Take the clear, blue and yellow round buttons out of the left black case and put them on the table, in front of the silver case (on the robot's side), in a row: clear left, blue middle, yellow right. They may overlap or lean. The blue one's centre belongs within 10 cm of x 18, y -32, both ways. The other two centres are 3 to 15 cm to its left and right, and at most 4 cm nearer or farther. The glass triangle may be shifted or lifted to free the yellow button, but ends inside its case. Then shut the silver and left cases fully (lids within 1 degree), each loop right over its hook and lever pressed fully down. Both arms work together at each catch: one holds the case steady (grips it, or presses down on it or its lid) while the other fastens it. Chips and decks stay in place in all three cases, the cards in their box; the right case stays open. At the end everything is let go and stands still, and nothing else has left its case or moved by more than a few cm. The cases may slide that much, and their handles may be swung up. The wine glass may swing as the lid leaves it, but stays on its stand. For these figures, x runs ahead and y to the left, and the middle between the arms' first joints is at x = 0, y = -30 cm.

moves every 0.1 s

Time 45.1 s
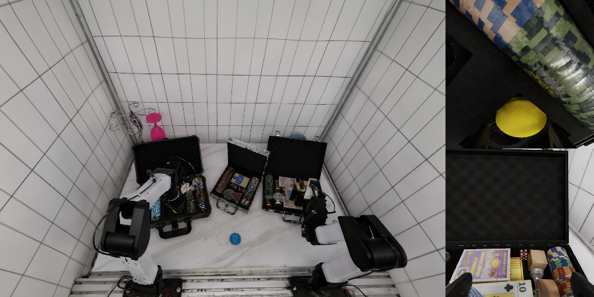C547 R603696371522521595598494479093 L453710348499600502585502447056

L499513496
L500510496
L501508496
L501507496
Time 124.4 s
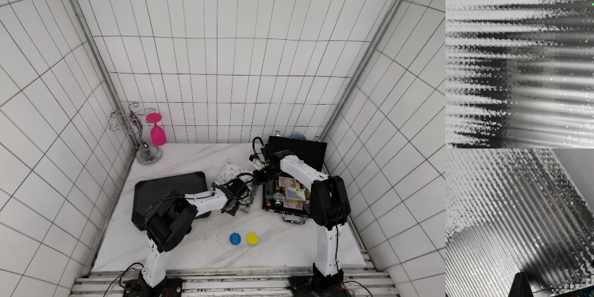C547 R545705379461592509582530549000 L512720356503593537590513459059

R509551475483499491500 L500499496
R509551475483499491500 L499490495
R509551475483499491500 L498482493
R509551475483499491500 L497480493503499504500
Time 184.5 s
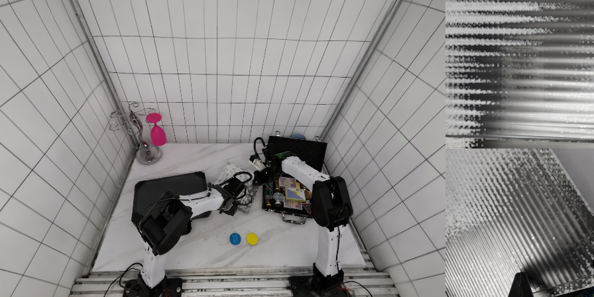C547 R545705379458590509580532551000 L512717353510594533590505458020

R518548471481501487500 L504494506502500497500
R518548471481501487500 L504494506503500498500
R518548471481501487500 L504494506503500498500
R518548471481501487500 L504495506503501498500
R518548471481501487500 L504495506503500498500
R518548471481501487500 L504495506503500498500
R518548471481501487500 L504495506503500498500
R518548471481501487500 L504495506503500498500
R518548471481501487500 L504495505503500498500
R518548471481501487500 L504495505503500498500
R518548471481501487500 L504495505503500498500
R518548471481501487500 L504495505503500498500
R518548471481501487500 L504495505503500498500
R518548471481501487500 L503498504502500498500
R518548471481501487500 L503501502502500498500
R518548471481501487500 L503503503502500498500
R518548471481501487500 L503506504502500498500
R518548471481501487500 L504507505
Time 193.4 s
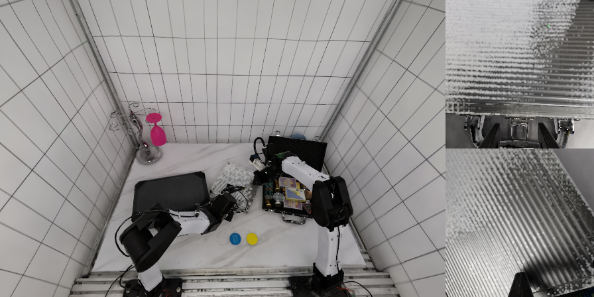C547 R545705379458590510580532551000 L512714355527570566592502460035

R518548470481501487500 L496511491495502503500
R518548470481501487500 L498509493496502502500
R518548470481501487500 L498507494497501502500
R518548470481501487500 L498505496497501502500
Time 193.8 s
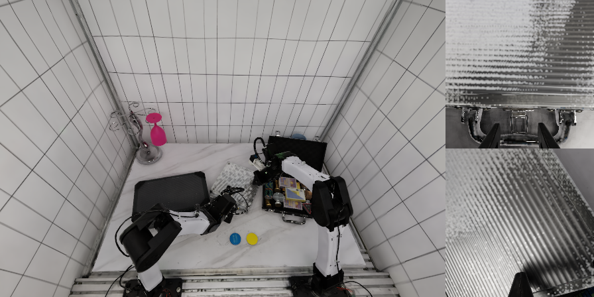C547 R545705379458590510580532551000 L511715354527571564591502459035

R518548470481501488500 L499503498
R518548470481501487500
R518548470481501487500
R518548470481501487500 L501498502
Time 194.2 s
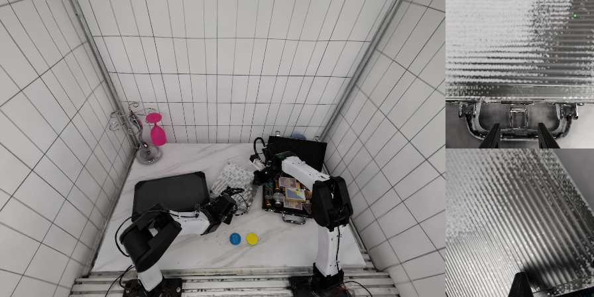C547 R545705379458590510580532551000 L511716352527574562591503458035

R518548470481501487500 L501498503
R518548470481501487500 L502498503
R518548470481501488500 L502498503
R518548470481501487500 L502498502
R518548470481501487500 L501499502
R518548470481501487500
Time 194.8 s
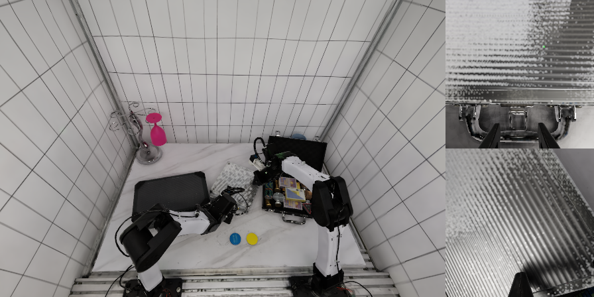C547 R545705379458590510580532551000 L511716353527573563591503458035

R518548470481501488500
R518548470481501488500
R518548470481501487500
R518548470481501487500
R518548470481501487500 L500502501497501503495
R518548470481501488500 L501503503494502506495
R518548470481501488500 L502505503490504510500
R518548470481501487500 L499509502486505514500
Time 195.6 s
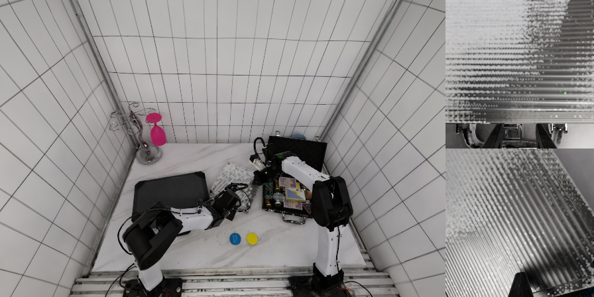C547 R545705379458590510580532551000 L514714355527575561590504456031

R518548470481501487500 L494515499483505516500
R518548470481501487500 L494515500483505515500
R518548470481501488500 L494514500485503511500
R518548470481501488500 L495512500488502508500
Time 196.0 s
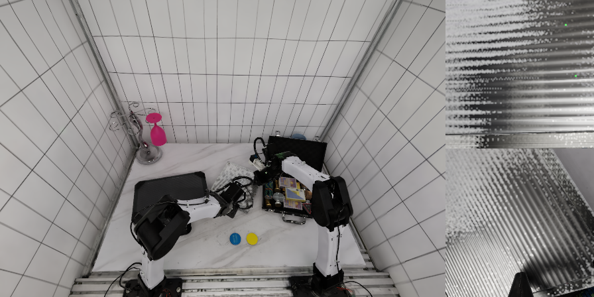C547 R545705379458590510580532551000 L514717355516588545587509451031

R518548470481501488500 L496511501490501506500
R518548470481501487500 L497508501493500504500
R518548470481501487500 L497505501496500502500
R518548470481501488500 L498503501
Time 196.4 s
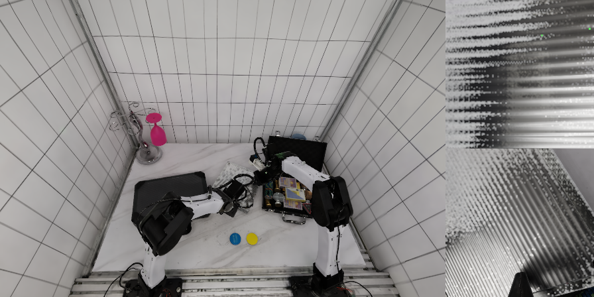C547 R545705379458590510580532551000 L513719355513591539586509450031

R518548470481501488500 L498503502
R518548470481501487500 L498503502
R518548470481501487500 L498503502
R518548470481501488500 L498503502
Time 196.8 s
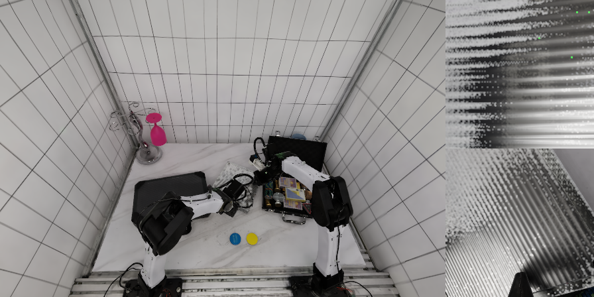C547 R545705379458590510580532551000 L513719355513592538586509450031

R518548470481501488500 L499502501
R518548470481501487500
R518548470481501487500
R518548470481501488500
R518548470481501488500 L499500501
R518548470481501487500 L497500503
R518548470481501487500 L495500504
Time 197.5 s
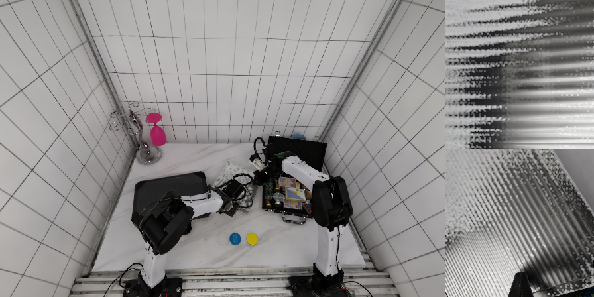C547 R545705379458590510580532551000 L513720356513592538586509450031

R518548470481501488500 L493500505
R518548470481501487500 L494500504
R518548470481501487500 L496500501
R518548470481501488500 L498500500
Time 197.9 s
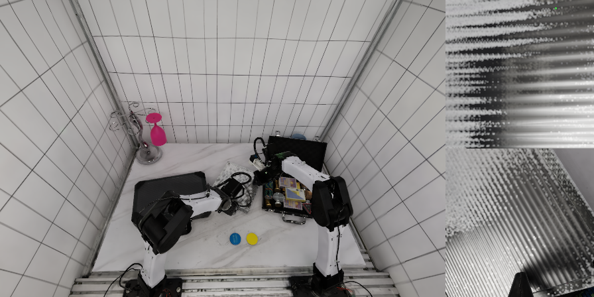C547 R545705379458590510580532551000 L511720357513592537586508450031

R518548470481501488500
R518548470481501487500 L498500500
R518548470481501487500
R518548470481501488500
R518548470481501488500
R518548470481501487500
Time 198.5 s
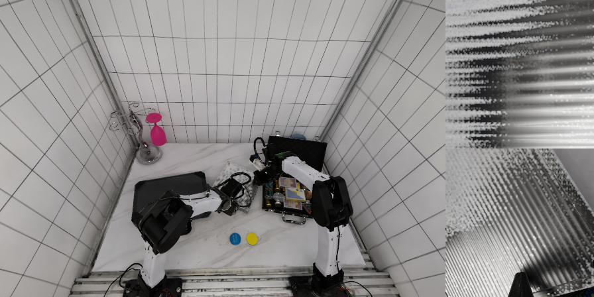C547 R545705379458590510580532551000 L511720357513592538586508449031

R518548470481501487500 L499498500
R518548470481501488500 L499498500
R518548470481501487500 L499498500
R518548470481501488500 L499498500
R518548470481501487500 L499498500
R518548470481501487500 L499498500
R518548470481501487500 L499498500
R518548470481501487500 L499498500
R518548470481501488500 L499498500
R518548470481501488500 L499498500
R518548470481501487500 L499498500
R518548470481501487500 L499498500
R518548470481501487500
R518548470481501488500
R518548470481501488500
R518548470481501487500
R518548470481501487500
R518548470481501487500
R518548470481501487500
R518548470481501488500 L499499501501500502500
R518548470481501487500 L499499502503500504500
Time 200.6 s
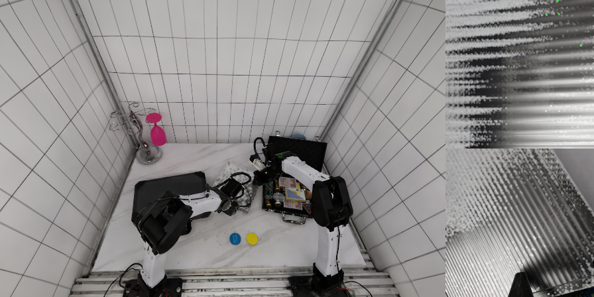C547 R545705379458590510580532551000 L511720357513592538586509450031

R518548470481501488500 L500498502503499505500
R518548470481501488500 L500497502503499505500
R518548470481501487500 L500496503502499503500
R518548470481501487500 L500496503
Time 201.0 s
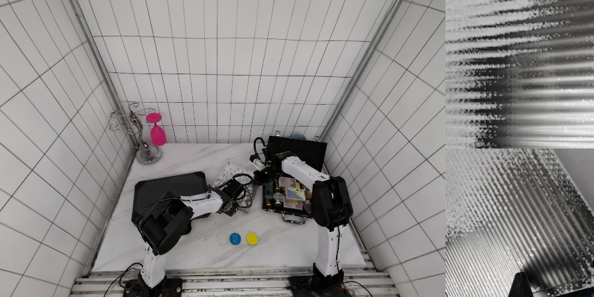C547 R545705379458590510580532551000 L511719356510591540585513450031

R518548470481501488500 L500496503
R518548470481501488500 L500495503
R518548470481501487500 L500494504
R518548470481501487500 L500493504
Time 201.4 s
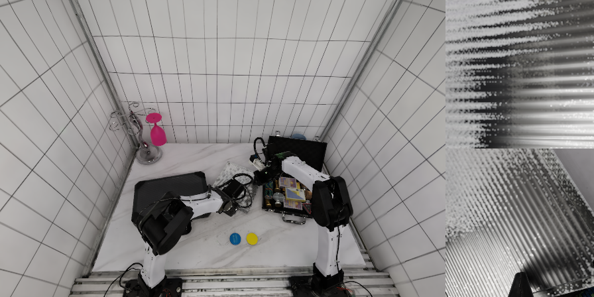C547 R545705379458590510580532551000 L511719356510591540585513449031

R518548470481501488500 L500492504
R518548470481501488500 L500491504
R518548470481501487500 L500491504
R518548470481501487500 L500490504
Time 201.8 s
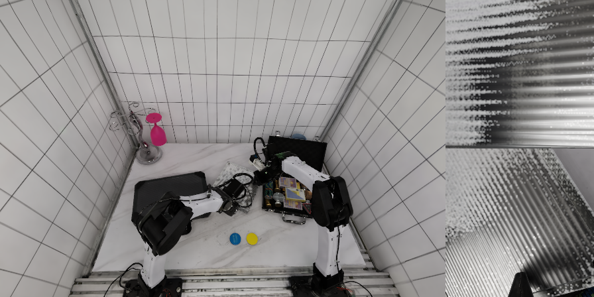C547 R545705379458590510580532551000 L511718356509591540585513449031

R518548470481501487500 L500490504
R518548470481501488500 L500490504
R518548470481501487500 L500492504
R518548470481501487500 L502494503
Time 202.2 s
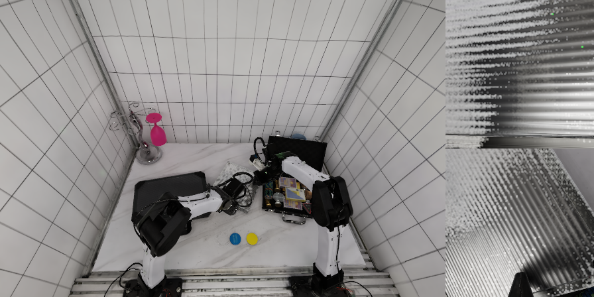C547 R545705379458590510580532551000 L510716357508591541585515450031

R518548470481501487500 L504497502
R518548470481501487500 L504497502
R518548470481501488500 L504497502
R518548470481501487500 L504498502
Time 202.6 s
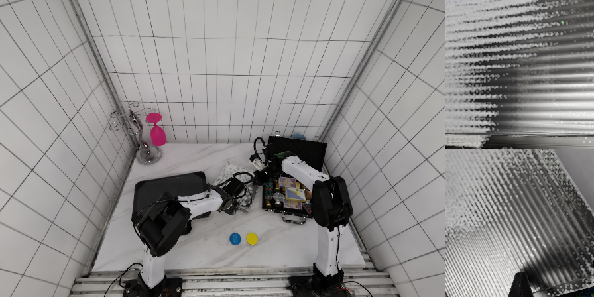C547 R545705379458590510580532551000 L510715357508591541585515450031

R518548470481501487500 L503499502
R518548470481501487500 L502501501
R518548470481501488500 L502501501
R518548470481501488500 L502501501
R518548470481501487500 L502501501
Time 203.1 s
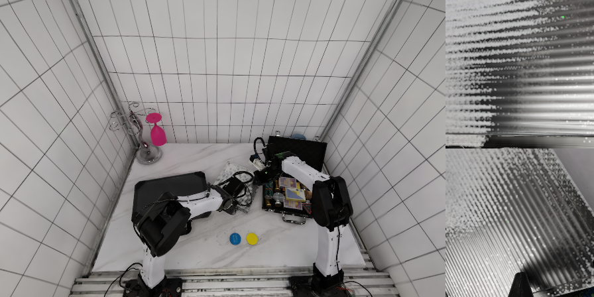C547 R545705379458590510580532551000 L510715357508591541585515450031

R518548470481501487500 L502501501
R518548470481501487500 L502501501
R518548470481501487500 L502501501
R518548470481501487500 L502501501
R518548470481501487500 L502501501
R518548470481501487500 L502501501
R518548470481501487500 L502501501
R518548470481501488500 L502501501
R518548470481501487500 L502501501
R518548470481501487500 L502501501
R518548470481501487500 L502501501
R518548470481501488500 L502501501
R518548470481501488500 L502501501
R518548470481501487500 L502501501
R518548470481501487500 L504499497501500499505
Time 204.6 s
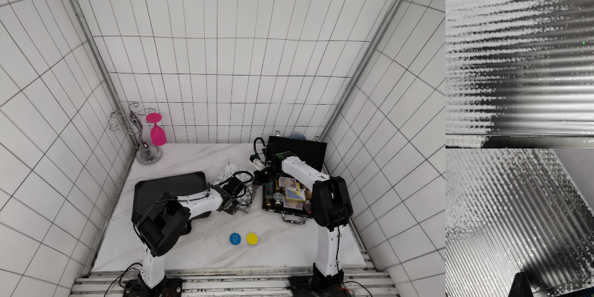C547 R545705379458590510580532551000 L510715357508591541586514451032

R518548470481501487500 L506498494503500498505
R518548470481501487500 L506498494503500498500
R518548470481501488500 L504498494507499495500
R518548470481501488500 L502497493511498493500
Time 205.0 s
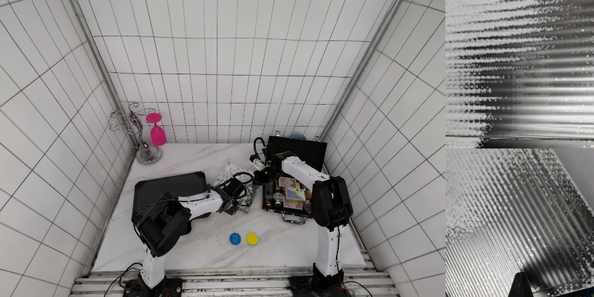C547 R545705379458590510580532551000 L511716357510590543587513452035

R518548470481501487500 L500496491516496489500
R518548470481501487500 L498492490518495487500
R518548470481501487500 L497490491520494485500
R518548470481501487500 L498490494520494485500
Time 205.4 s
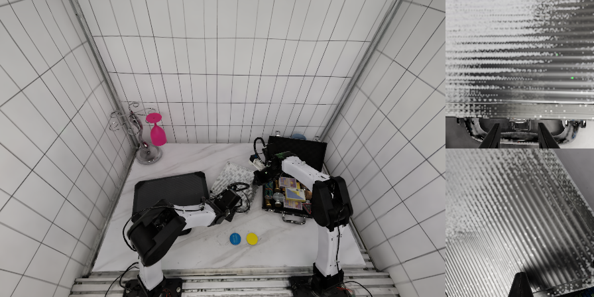C547 R545705379458590510580532551000 L511717354518582555590509457035

R518548470481501488500 L499490497516495489500
R518548470481501487500 L500489499510497494500
R518548470481501487500 L500489500507498497500
R518548470481501487500 L497492497504499500500
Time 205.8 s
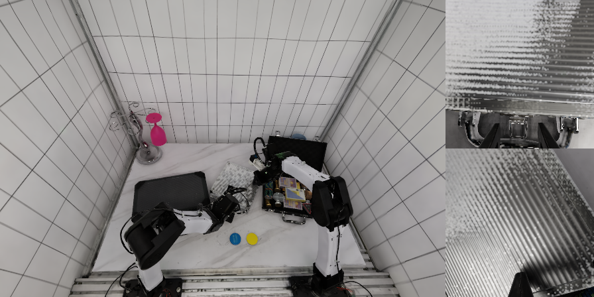C547 R545705379458590510580532551000 L512716355524571566592504462035

R518548470481501487500 L495496493
R518548470481501487500 L493499491
R518548470481501487500 L493501492
R518548470481501487500 L494503494
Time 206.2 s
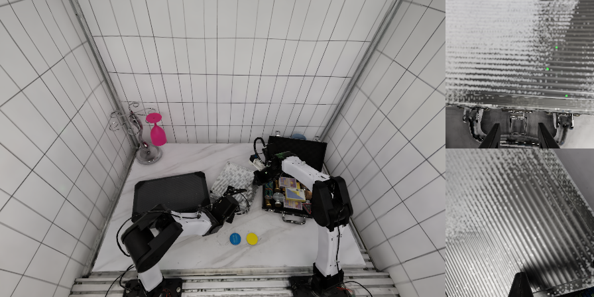C547 R545705379458590510580532551000 L512714354524570568593505462035

R518548470481501488500 L495504496498500503500
R518548470481501487500 L497504497
R518548470481501487500 L497503497
R518548470481501488500 L499502498
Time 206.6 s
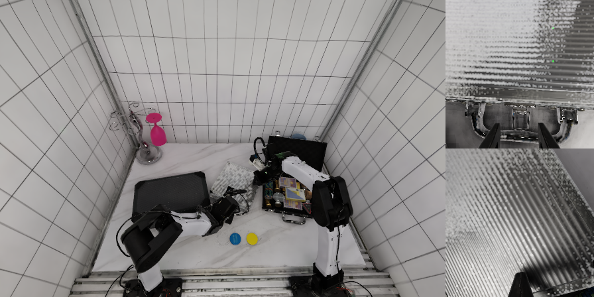C547 R545705379458590510580532551000 L511715353522571567592507462035

R518548470481501487500
R518548470481501487500
R518548470481501487500
R518548470481501488500
R518548470481501487500 L503503503496500498495
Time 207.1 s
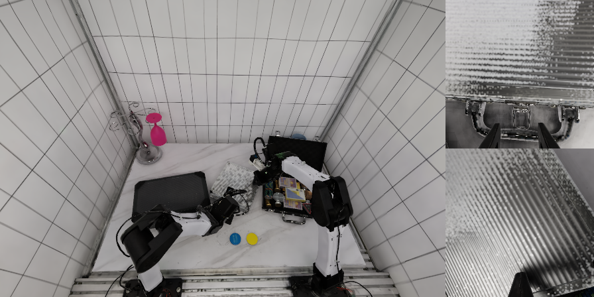C547 R545705379458590510580532551000 L511715353522572566592507462034

R518548470481501487500 L504505505493499497495
R518548470481501487500 L505505506493499496500
R518548470481501487500 L505508507492499496500
R518548470481501487500 L503514506490499497500
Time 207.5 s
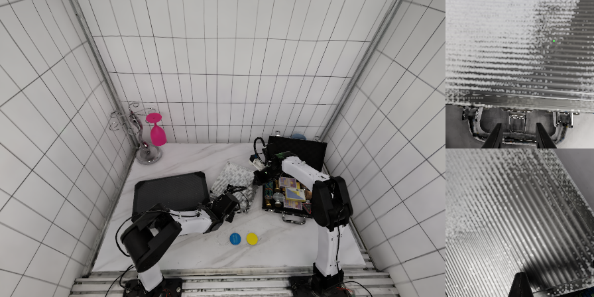C547 R545705379458590510580532551000 L512714354524574563593502462031

R518548470481501488500 L503517506491499498500
R518548470481501487500 L504517506493499499500
R518548470481501487500 L504515504495500499500
R518548470481501488500 L503512504496500499500
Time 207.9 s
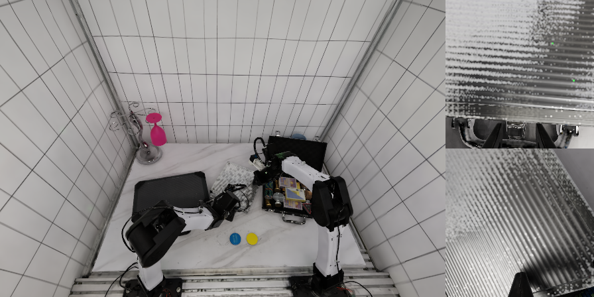C547 R545705379458590510580532551000 L513717355524576560593500463031

R518548470481501488500 L502509504
R518548470481501487500 L501507504
R518548470481501487500 L501507504
R518548470481501487500 L501507504
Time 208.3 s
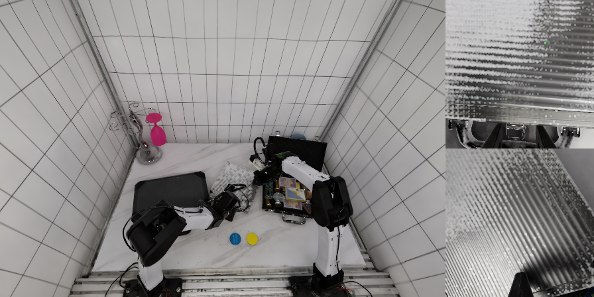C547 R545705379458590510580532551000 L513718355525577559593499462031

R518548470481501488500 L501506504
R518548470481501487500 L502503502
R518548470481501487500 L502500501
R518548470481501487500 L502499501
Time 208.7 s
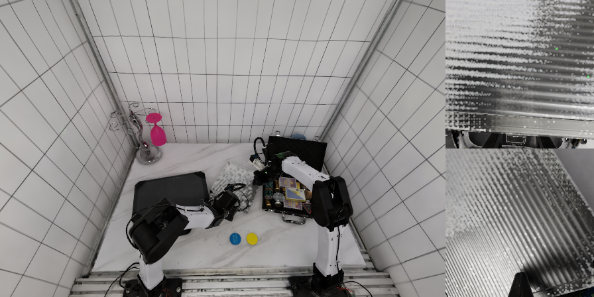C547 R545705379458590510580532551000 L513719355525578558593498463031

R518548470481501487500
R518548470481501487500
R518548470481501488500
R518548470481501488500 L500499501501500500488
R518548470481501487500 L500499501501500500488
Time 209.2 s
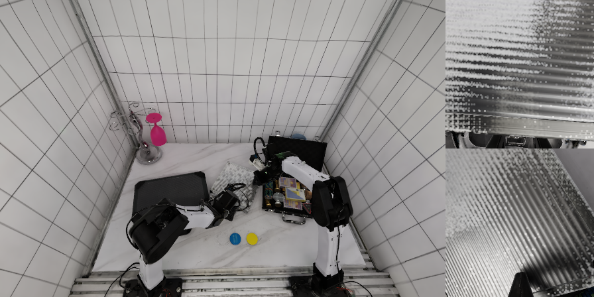C547 R545705379458590510580532551000 L513719356524578558593498463023

R518548470481501487500 L500499500501500500493
R518548470481501487500 L502499499
R518548470481501488500 L502499499
R518548470481501487500
R518548470481501487500
R518548470481501488500
R518548470481501488500
R518548470481501487500
R518548470481501487500
R518548470481501487500
R518548470481501487500
R518548470481501487500
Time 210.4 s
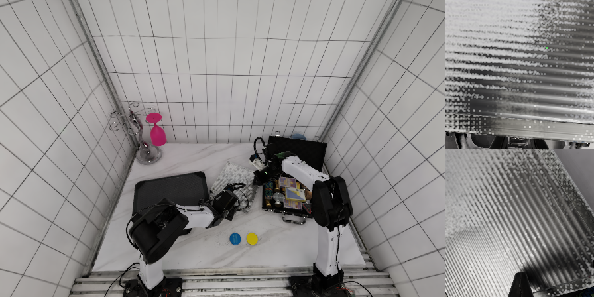C547 R545705379458590510580532551000 L512719356524578558593498464020

R518548470481501487500
R518548470481501488500
R518548470481501487500
R518548470481501487500
R518548470481501487500 L501500500495500503500
R518548470481501487500 L502499500491500505500
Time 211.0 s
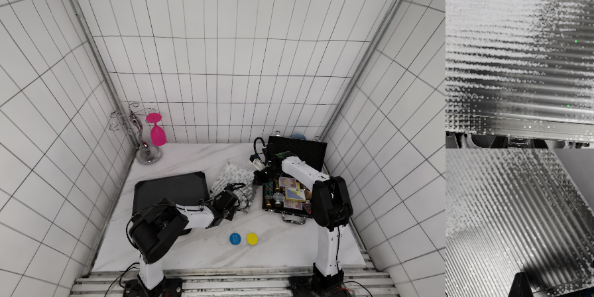C547 R545705379458590510580532551000 L512719356523578558593499464020

R518548470481501487500 L502499500485500509500
R518548470481501488500 L502499500481500511500
R518548470481501487500 L503499499481500509500
R518548470481501487500 L504499499483500506500
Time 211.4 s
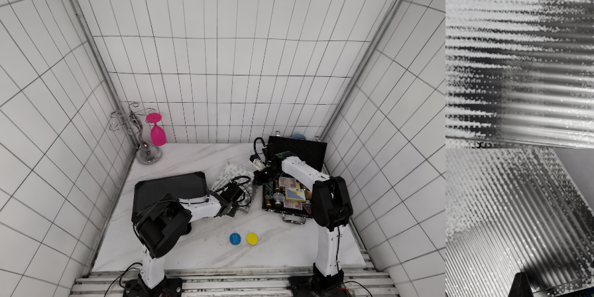C547 R545705379458590510580532551000 L512719356513589544593505463020

R518548470481501487500 L505498499488500502500
R518548470481501488500 L505497500492500500500
R518548470481501488500 L505496501495499499500
R518548470481501487500 L506495501497499498500
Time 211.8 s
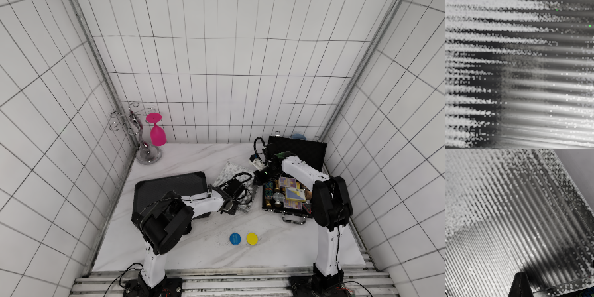C547 R545705379458590510580532551000 L512719356510592538592505462020

R518548470481501487500 L506494502498499498500
R518548470481501487500 L506493502498499497500
R518548470481501487500 L505492503498499497500
R518548470481501487500 L505490503498499497500
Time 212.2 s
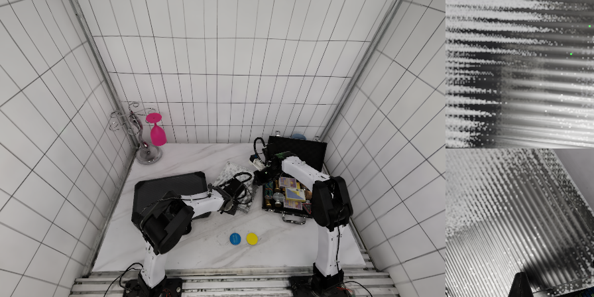C547 R545705379458590510580532551000 L512719356510592537592505462020

R518548470481501487500 L506489503
R518548470481501488500 L506488503
R518548470481501488500 L506487503
R518548470481501487500 L506486504
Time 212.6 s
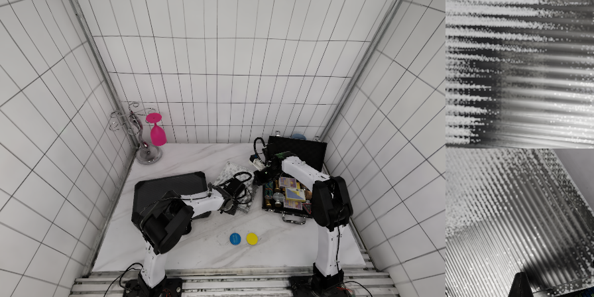C547 R545705379458590510580532551000 L512719355510593535592504462020

R518548470481501487500 L506486505501499497500
R518548470481501487500 L506487506501499497500
R518548470481501488500 L506487506501499497500
R518548470481501488500 L506487506501499497500
R518548470481501487500 L506487506501499497500
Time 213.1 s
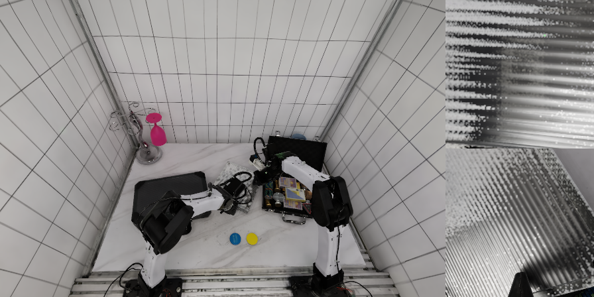C547 R545705379458590510580532551000 L512718355509594534592504462020

R518548470481501487500 L507487506502499497500
R518548470481501487500 L508489507503499496500
R518548470481501488500 L508490508504499496500
R518548470481501487500 L508491509504499496500
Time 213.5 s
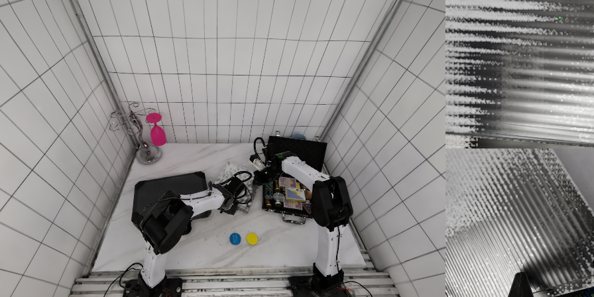C547 R545705379458590510580532551000 L511718354509594532592505462020

R518548470481501487500 L508491509504499496500
R518548470481501487500 L508491509504499496500
R518548470481501487500 L508492509504499496500
R518548470481501487500 L508492509504500496500
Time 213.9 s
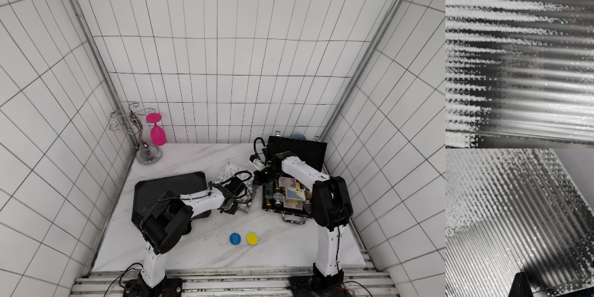C547 R545705379458590510580532551000 L511717354508594532593504463020

R518548470481501488500 L508492509504500496500
R518548470481501487500 L509493509504500496500
R518548470481501487500 L509493509505500496500
R518548470481501487500 L509493509505500496500
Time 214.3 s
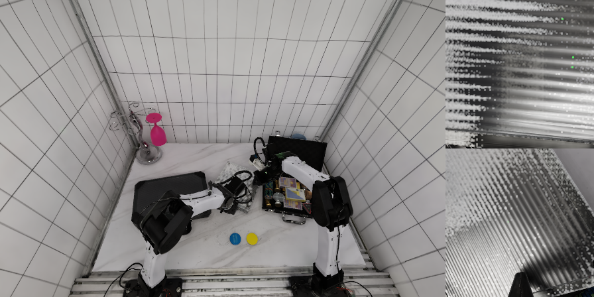C547 R545705379458590510580532551000 L511717354508594532593504463020

R518548470481501488500 L508493509505500496500
R518548470481501488500 L508493509505500496500
R518548470481501487500 L509495511505500496500
R518548470481501487500 L510497513505500496500
R518548470481501487500 L510499514505500496500
R518548470481501487500 L512501515505500496500
R518548470481501487500 L513504516505500496500
R518548470481501488500 L514506517505500495500
R518548470481501488500 L513505517505500495500
R518548470481501487500 L512502515505500495500
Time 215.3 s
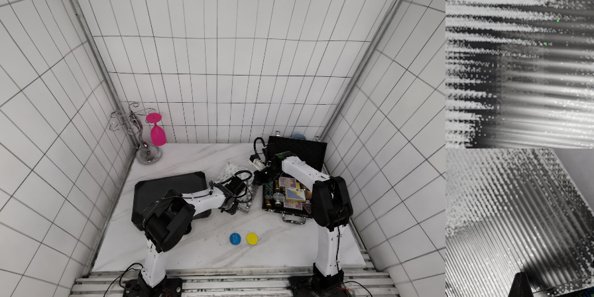C547 R545705379458590510580532551000 L512719355509594532593504463020

R518548470481501487500 L511500511504501496500
R518548470481501488500 L510500511504501496500
R517548470481501488500 L511500511504501496500
R518548470481501487500 L510500511504501496500
R518548470481501487500 L511500511504501496500
R518548470481501488500 L510500511504501496500
R518548470481501488500 L510499511504501496500
R518548470481501487500 L510497510504501496500
R517548470481501487500 L510496510504501496500
R518548470481501488500 L509495509504501496500
R518548470481501488500 L509493509504501496500
R518548470481501487500 L509492508504501496500
R517548470481501487500 L509491508504501496500
R517548470481501487500 L508490507504501496500
R518548470481501488500 L508489507504501496500
R518548470481501487500 L508487506504501496500
R517548470481501487500 L508486506504501496500
R518548470481501488500 L507485506504500496500
R518548470481501487500 L506484506504500496500
R518548470481501487500 L506482505504500496500
R518548470481501488500 L506482505504500496500
R518548470481501487500 L506482505504500496500
R518548470481501487500 L506483506504500496500
R518548470481501488500 L506482506504500496500
R518548470481501488500 L506483506504500496500
R518548470481501487500 L506483505504500497500
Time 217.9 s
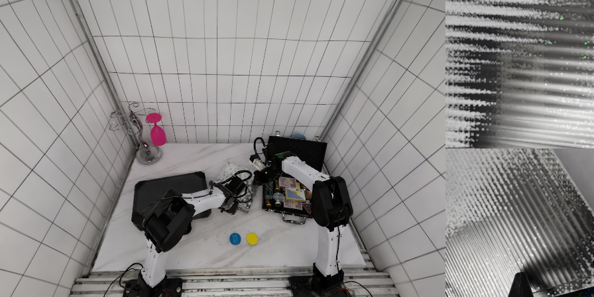C547 R545705379458590510580532551000 L512718355509595531593504463020

R518548470481501487500 L506484506505500497500
R518548470481501487500 L507486508505500496500
R518548470481501488500 L509493510505500496500
R517548469481501488500 L502509504
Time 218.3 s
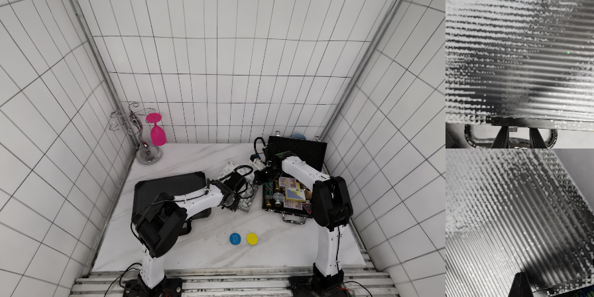C547 R545705380458590511580531551000 L515709356515592536593499463019

R516548468480501488500 L497520502500500504500
R516548468480501488500 L496521502499500504500
R516548468480501488500 L496521502499500504500
R516548468480501488500 L496521502500500504500
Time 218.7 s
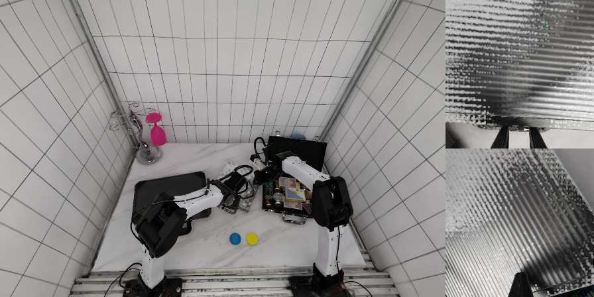C547 R545705380458590511580531551000 L515709356515592536593499463019

R516548468480501488500 L496521502499500504500
R515548468480501488500 L496521502499500504500
R515548468480501488500 L496521502499500504500
R515548468480501488500 L493516499501500503516
